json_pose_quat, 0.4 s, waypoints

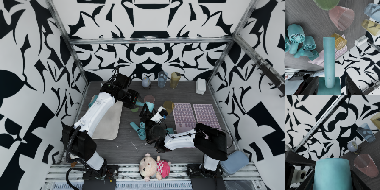R 295 21 249, 99 4 10, 10 -74 -67, 53. L 331 82 250, 23 -60 -77, 79 -34 51, 44. Camera -119 66 887, 62 -1 -78, -1 -100 0
{"right": {"position": [0.295, 0.021, 0.249], "rotation": [0.280, -0.629, 0.230, -0.688], "gripper": 0.053}, "left": {"position": [0.331, 0.082, 0.250], "rotation": [0.336, 0.818, 0.464, -0.048], "gripper": 0.044}}

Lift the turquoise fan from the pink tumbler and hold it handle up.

{"right": {"gripper": 0.040}, "left": {"position": [0.339, 0.057, 0.216], "rotation": [0.332, 0.819, 0.463, -0.057]}}
